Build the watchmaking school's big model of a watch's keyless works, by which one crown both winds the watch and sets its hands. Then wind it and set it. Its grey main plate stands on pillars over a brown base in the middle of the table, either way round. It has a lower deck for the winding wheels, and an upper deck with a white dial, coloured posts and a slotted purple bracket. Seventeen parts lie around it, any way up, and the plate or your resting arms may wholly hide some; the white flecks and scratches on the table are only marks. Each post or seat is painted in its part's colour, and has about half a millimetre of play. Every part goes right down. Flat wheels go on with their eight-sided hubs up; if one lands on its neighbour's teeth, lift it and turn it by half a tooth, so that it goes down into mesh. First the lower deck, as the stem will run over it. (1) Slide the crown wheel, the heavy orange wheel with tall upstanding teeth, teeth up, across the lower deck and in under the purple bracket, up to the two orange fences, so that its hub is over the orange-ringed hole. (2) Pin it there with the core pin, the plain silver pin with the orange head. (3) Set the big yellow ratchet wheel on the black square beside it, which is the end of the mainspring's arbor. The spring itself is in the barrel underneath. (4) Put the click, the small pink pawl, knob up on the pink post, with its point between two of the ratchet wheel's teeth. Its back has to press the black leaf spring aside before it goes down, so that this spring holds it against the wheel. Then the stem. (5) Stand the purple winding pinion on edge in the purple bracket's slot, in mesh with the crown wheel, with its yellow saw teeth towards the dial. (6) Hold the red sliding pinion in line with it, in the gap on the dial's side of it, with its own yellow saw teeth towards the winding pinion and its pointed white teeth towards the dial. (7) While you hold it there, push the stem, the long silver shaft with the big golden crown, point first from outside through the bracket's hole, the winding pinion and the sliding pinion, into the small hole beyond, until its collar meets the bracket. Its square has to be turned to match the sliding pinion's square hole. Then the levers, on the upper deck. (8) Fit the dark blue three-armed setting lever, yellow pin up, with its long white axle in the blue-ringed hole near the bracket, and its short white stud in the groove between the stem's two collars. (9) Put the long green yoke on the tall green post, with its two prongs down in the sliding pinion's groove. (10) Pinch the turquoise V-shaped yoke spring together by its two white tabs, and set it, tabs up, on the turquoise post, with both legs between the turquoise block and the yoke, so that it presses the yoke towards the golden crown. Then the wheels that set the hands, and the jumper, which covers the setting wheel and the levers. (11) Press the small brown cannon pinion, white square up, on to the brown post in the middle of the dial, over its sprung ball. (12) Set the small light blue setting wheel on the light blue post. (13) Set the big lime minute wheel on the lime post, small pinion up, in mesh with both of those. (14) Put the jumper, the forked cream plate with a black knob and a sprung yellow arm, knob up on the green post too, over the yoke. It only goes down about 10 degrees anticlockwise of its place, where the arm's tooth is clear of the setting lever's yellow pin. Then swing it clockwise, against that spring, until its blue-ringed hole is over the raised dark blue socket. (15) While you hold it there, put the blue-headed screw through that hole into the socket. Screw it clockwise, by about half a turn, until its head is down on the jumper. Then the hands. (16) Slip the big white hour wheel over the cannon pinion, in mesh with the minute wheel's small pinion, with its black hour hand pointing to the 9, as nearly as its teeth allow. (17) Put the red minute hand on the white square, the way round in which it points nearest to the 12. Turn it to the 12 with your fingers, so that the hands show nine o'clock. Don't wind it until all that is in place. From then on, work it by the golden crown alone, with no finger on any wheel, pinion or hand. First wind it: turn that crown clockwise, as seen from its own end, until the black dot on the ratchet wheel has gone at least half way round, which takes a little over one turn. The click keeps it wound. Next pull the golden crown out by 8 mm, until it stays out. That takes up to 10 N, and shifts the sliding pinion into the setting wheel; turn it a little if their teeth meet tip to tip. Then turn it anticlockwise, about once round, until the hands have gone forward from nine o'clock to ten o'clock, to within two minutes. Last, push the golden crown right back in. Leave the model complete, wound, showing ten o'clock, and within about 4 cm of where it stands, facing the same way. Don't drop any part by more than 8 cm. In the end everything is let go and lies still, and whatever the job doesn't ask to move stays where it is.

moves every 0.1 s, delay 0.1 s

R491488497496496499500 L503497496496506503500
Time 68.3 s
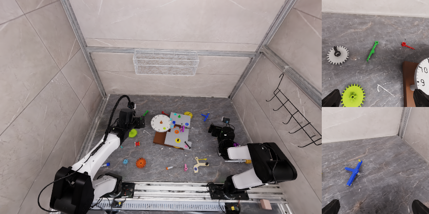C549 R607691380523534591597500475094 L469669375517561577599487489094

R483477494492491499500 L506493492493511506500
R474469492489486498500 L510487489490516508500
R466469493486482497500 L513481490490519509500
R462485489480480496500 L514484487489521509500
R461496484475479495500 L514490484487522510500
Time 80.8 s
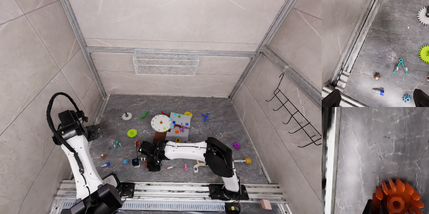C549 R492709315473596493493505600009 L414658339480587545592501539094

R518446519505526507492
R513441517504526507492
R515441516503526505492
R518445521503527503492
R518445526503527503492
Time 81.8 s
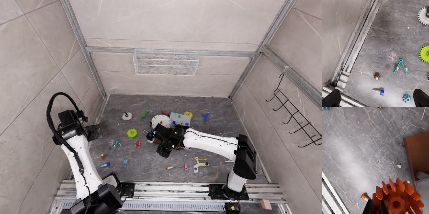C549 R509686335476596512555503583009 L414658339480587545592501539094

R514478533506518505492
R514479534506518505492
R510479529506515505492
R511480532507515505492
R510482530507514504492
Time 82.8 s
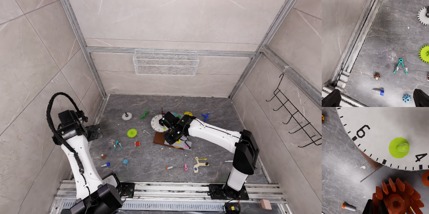C549 R518686349480596520577503564009 L414658339480587545592501539094

R500498515506504503492
R500501514506504503492
R501503513506504502492
R502504512505504501492
R502501511505503501492
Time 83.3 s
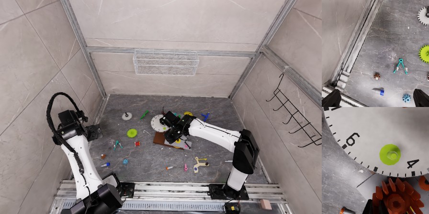C549 R518687351479596521578503562009 L414658339480587545592501539094

R501499511505503501492
R502497510505502501492
R502497509505502501492
R502497508505502501492
R501497508505502501492
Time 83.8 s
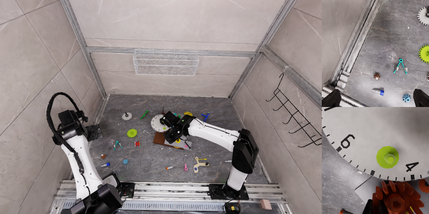C549 R518688352479595522579503562009 L414658339480587545592501539094

R501496507504502501492
R500495506504501501492
R500495504503501501492
R500495501
R501495500
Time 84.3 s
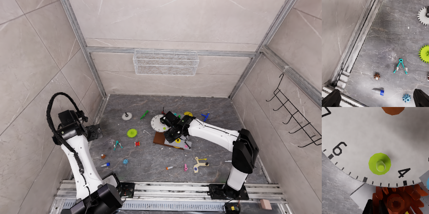C549 R519688354480595525580500560009 L414658339480587545592501539094

R500495499
R500496499
R500496499
R500496499
R500497499
hold
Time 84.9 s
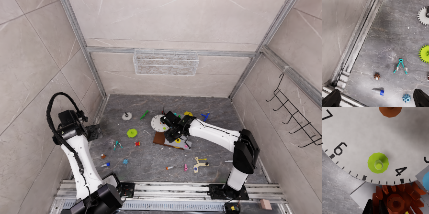C549 R519687354479594526580501560009 L414658339480587545592501539094

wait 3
R501504500499500501492
R502507501
R502509501
R500508502
R502504507
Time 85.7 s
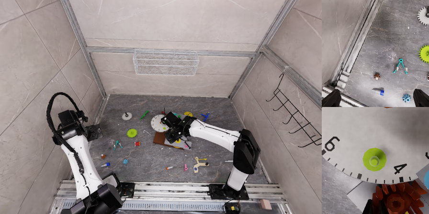C549 R520689354480595526580500560009 L414658339480587545592501539094

R505502511
R508501515
R510501516
R508501514
R505501511
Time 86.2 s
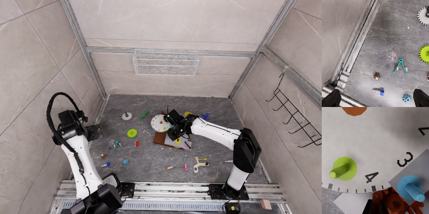C549 R524689359480594527582501558009 L414658339480587545592501539094

R502501509499497501492
R499501506499497501492
R498501506
R499501507
R500501508
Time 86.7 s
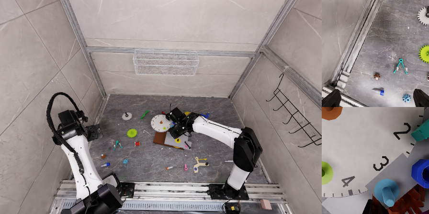C549 R526690361480594527581501558009 L414658339480587545592501539094

R500501510
R498501508
R496501505
R495501504
R495501504
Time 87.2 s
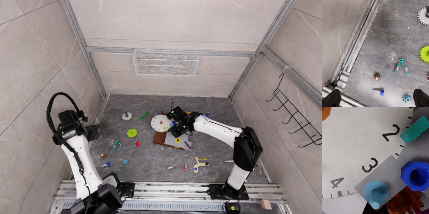C549 R528690362480594526581501558009 L414658339480587545592501539094

R495501504
R495501504
R495501504
R495501504
R497502503
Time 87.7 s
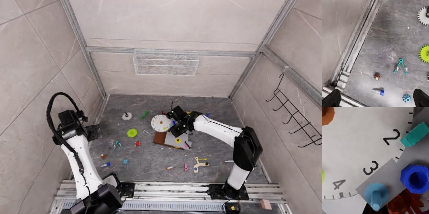C549 R527689363479594526580501559009 L414658339480587545592501539094

R498502501
hold
hold
hold
R499500500500500500514
R499500500500500500510
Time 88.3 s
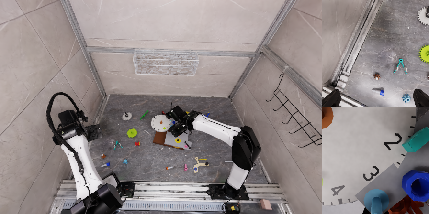C549 R527690364479594526580501560011 L414658339480587545592501539094

R500500500500500500507
R502504497
R504506495
R504506495
R504506495
R504502495
R504498496
R504484496
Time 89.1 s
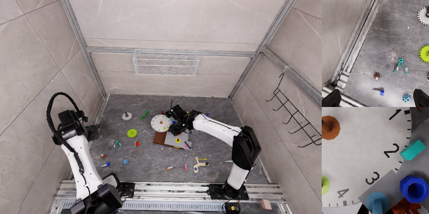C549 R526688364479594526580502560019 L414658339480587545592501539094

R503470497
R499462492500492499500
R498463485501484498500
R499481470500477496514
R499492459500473495514
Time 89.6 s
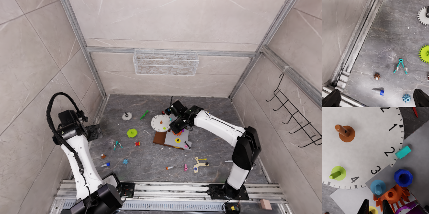C549 R526680363479595524574499567024 L414658339480587545592501539094

R496499453501471496508
R497507452500471496500
R497511455500472496500
R495512459501472497500
R494512460502472498500
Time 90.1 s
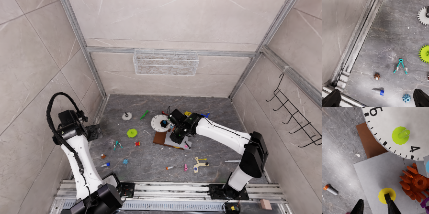C549 R524684345479596516546496589032 L414658339480587545592501539094

R493512461502471499500
R493513462502472499500
R493514463502472500500
R493516463502472499500
R494516464501472499500
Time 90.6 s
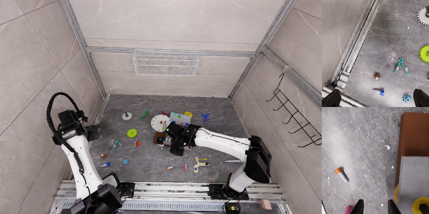C549 R522692330480597509513494599032 L414658339480587545592501539094

R494509475501480501500
R495508478501482501500
R496508479501483501500
R497509477500483500500
R499507480500487500500
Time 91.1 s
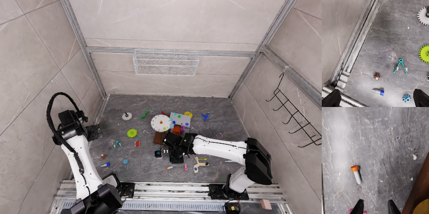C549 R520698321480598505486492599032 L414658339480587545592501539094

R499507485499490500500
R500507488499492500500
R500508488499493500500
R501510488499494500500
R502510488498494499500
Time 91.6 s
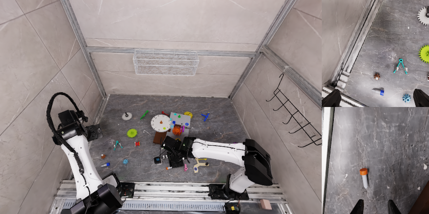C549 R519700318479598504479491597032 L414658339480587545592501539094

R502510488498494499500
R501510489498494499500
R502510489498496499500
R503508491498497499500
R503507493498498498500
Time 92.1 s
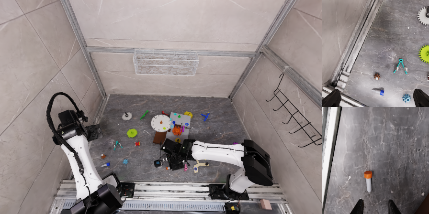C549 R519702317479598504474490596032 L414658339480587545592501539094

R503506493498498498500
R503505493497498498500
R503505494497499498500
R503505494498499498500
R503504495
R503503496
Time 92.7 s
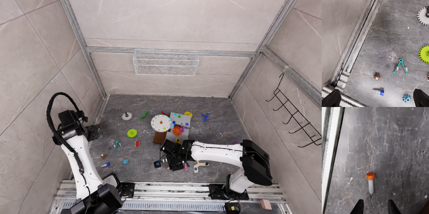C549 R519703315479598503473492596032 L414658339480587545592501539094

R503502499
R503501500
R502501500
hold
hold
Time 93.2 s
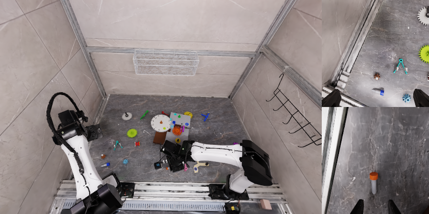C549 R520703315480598502473493596032 L414658339480587545592501539094

hold
R499509501499499497500
R498516501498499495500
R497517501498498494500
R495512502498499496500
R492505503499499499500
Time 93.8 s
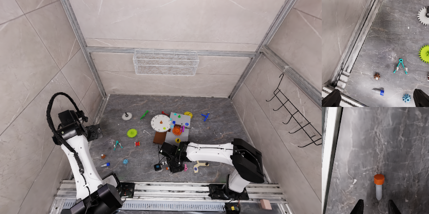C549 R522711314489599498471499596032 L414658339480587545592501539094

R490500504
R491500503500499500500
R490500504
R491502504500499500500
R492501504
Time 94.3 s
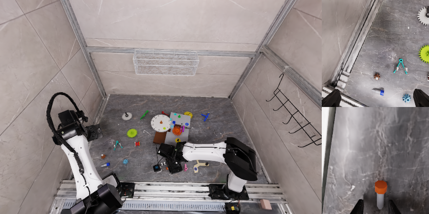C549 R521714314492600496471501596032 L414658339480587545592501539094

R491500504501499501500
R490499504501499501500
R490497504
R490496505
R492495504
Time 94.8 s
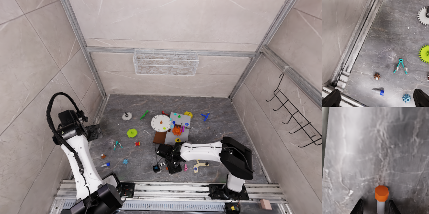C549 R521715314494600495471503596032 L414658339480587545592501539094

R492495504
R492495504
R492495504
R493496504
R495497503
R498499501
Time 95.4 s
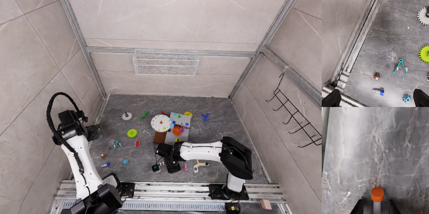C549 R519714315492600496470501595032 L414658339480587545592501539094

hold
hold
hold
R500500500500500500468 L513500508505506499460
R500500500500500500468 L526499516509513499460
R501485502501501504488 L535500521512517498460
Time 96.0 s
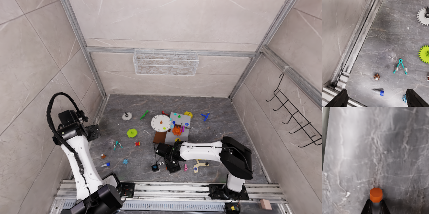C549 R519714315492600496470501595008 L418658340483585550594499533050

R502470504502501508493 L538499524513519498476
R502467505503501509493 L528499521511515498486
R504461505504501515493 L529498523512516498500
R508465504504501519493 L532497526514517498500
R510466504504501522493 L539497527515520498500
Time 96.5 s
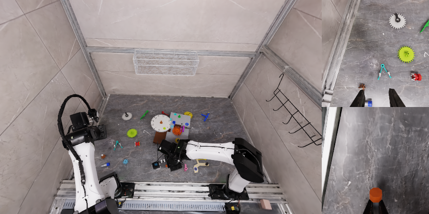C549 R521703317478598502472492596008 L431659347497578563599494511032

R504463505505500525493 L541495527516521498500
R498461507506499528493 L542493524517521498500
R496461507506499528493 L544493521518522498500
R496462507506499529493 L546492514518522498500
R495460507507499529493 L547491510518522498500
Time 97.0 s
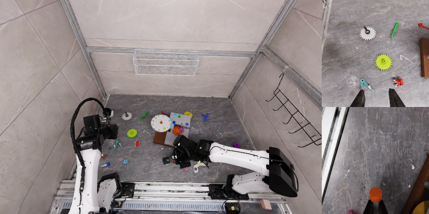C549 R523691319454588509477478595008 L446660352516567572599492485032

R495459507507498530493 L547489505519522499500
R494457507508498530493 L547490502519522499500
R493457507508498530493 L547490499518522498500
R493458506508498529493 L547490499518522498500
R492467504506498522492 L547489499518522498500
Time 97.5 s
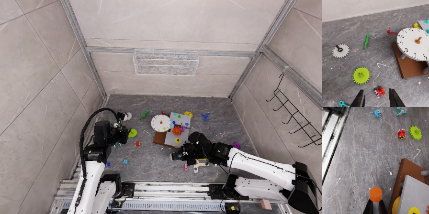C549 R525678322430569516487465593008 L464659350538553576590495457032

R492476502504497516492 L547489498519522498500
R491484501503497511492 L547488497519521498500
R494489501502498508492 L547487497520521498500
R495491501502499507492 L546488495520521498500
R496491501502499506492 L544487493521521498500
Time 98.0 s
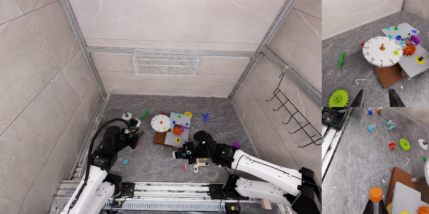C549 R523674322424563516489462592008 L482660346561539569574503433032

R497492501502499506492 L542489488521521498500
R497491501502500505492 L541490483521521497500
R498494501501500503492 L538493477521521497500
R498497500 L535495473521521497500
R499500500 L531495470522522496500
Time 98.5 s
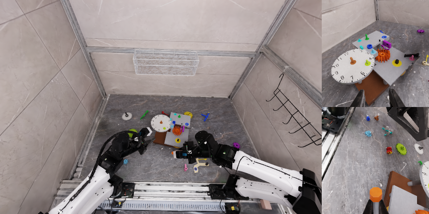C549 R522672323421558517490459591008 L498664336580527554551516416032

L530495469522522496500
L528495469521521496500
L526493471520519495500
L520492478517515495500
L516493482514512496500
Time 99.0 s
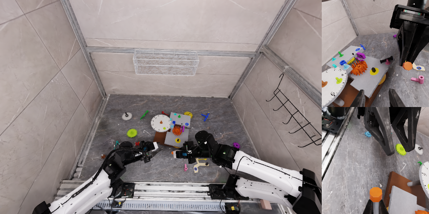C549 R522672323420558517490460591008 L506667326591517538532529410032

L513493485512511496500
L512493485511510497500
L510495487509508497500
L509495488508508497500
L508497490508507497500
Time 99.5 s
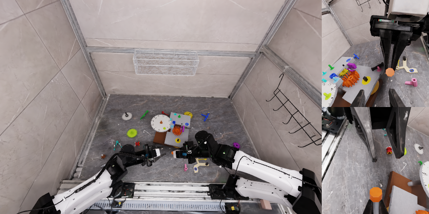C549 R522672323421558517490460591008 L510667321595512529523537410032

L508498491507506498500
L508497489507507498500
L507496490507506498500
L504496493506504498500
L503497494504503498500
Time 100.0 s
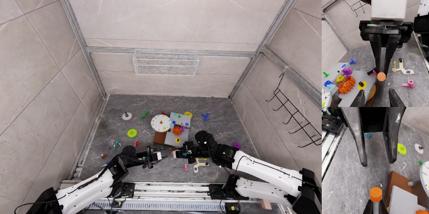C549 R522672323421558517490460591008 L512667319596510525519541411032

L502496496503503498500
L502497497503502498500
L502497497503502498500
L501498497503502498500
L501498497
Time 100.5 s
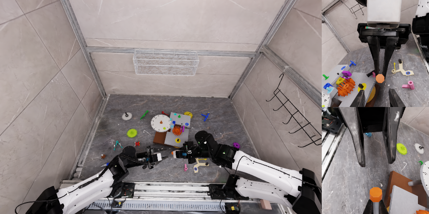C549 R522673323421559517490460591008 L512667318597509524519542411032

L501498498
L501498499
hold
hold
hold
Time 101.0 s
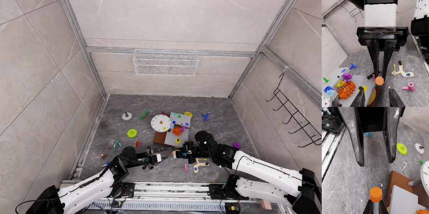C549 R522673323421559517490460591008 L513666318597507523518543412032

hold
L506506503497503505500
L510509505495505508500
L512508506494506508500
L513498505497504504500
L511494504
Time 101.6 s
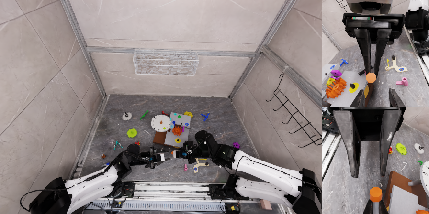C549 R522672323421559517490460591008 L516672318597517517509538408032

L509492504
L509490505
L510487507503498497500
L510485508504497496500
L509485509503497497500
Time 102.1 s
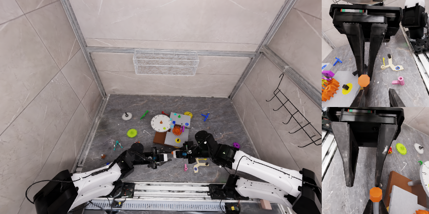C549 R522672323421559517490460591008 L519674317597520514506537407032

L509484511503498497500
L507484510503498497500
L506484509503498497500
L504483507503498496500
L504483507503498496500
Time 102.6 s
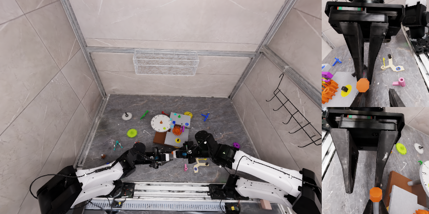C549 R522672323421559517490460591008 L520675318597521514506537407032

L504483507503498497500
L504483507503498497500
L504483506503498497500
L503485505503499497500
R500502497 L503486503503500496500
R500502497 L503487501503501496500
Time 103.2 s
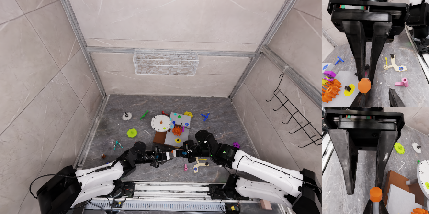C549 R522672324421558519492459591008 L520674320596521517508537407031

R500503497 L502488500503501496500
R501504497 L502489500503501496500
R500504497 L502489500503501496500
R500504497 L502489500502501497500
R501504497 L502490500502501497500
R501504497 L502490500502501497500
R500504497 L502490500502501497500
R501505497 L502491500502501497500
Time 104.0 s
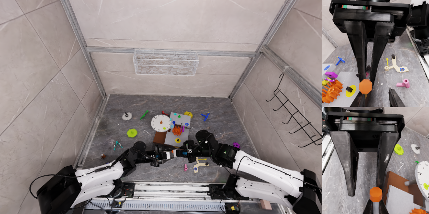C549 R522671324420557519492459591008 L520673320596521517508537408031

R501506498 L501492499502501497500
R501506498 L501492499502501497500
R501506498 L501493499502501498500
R501506498 L501493499502501498500
R501506497 L501493499502501498500
R501507498 L501494499502501498500
R501507498 L501494499
R501508498 L501495499
R502505500 L497517499497499504500
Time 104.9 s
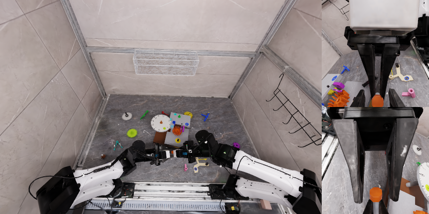C549 R522672323421559517490461591008 L523657320599502515512548413031

L494549500489497514500
R501498501 L494557501486496516500
R501498501 L494551501487496515500
L495541502489497513500
L496529502491497510500
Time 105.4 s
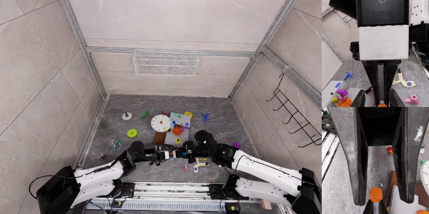C549 R522672323421559517490461591008 L522665320598510516510543410031

L497522501493498508500
L497517500495499506500
L498512500496500505500
L499506499498500503500
hold
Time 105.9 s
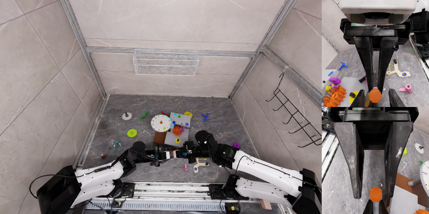C549 R522672323421559517490461591008 L521671320597518516508539408031

L500498500
L500495500
L500495500
L501495500501501498475
L501496501501500499475
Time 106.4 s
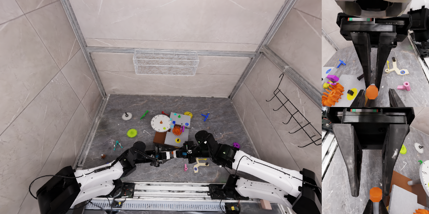C549 R523673322421559516490461591008 L521671320597518517509539408018

R500499502 L501497499501501499488
R499498503 L501497498500502499494
R499498502 L501497498500502499494
R499498502 L501497498500501499494
R499498502 L502497498
R499498502 L501497499
R499498501 L501497499
R499498502 L501497499
R499498502 L501498499
R499498502 L501498499
R499498501 L501497499
R499498501 L501498499
R499498501 L501498499
R499498502 L501498499
R499498502 L501498499
R499498501 L501498499
R499498501 L501498499
R498498500501500501515 L501498499
R498497500502499501515 L501498499
R502495500502500501513 L501498499
